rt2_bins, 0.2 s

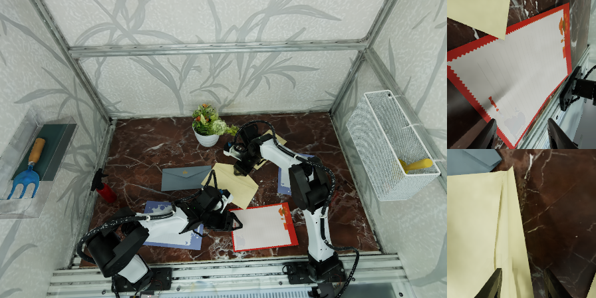R 405 -62 29, 6 37 -93, 81 -56 -17, 44. L 162 -26 43, -7 -74 -67, -24 -64 73, 52. Camera -110 21 968, 55 -2 -83, -4 -100 -1

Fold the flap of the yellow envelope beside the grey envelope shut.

0 123 131 129 128 128 127 255 128 128 128 128 128 128 229
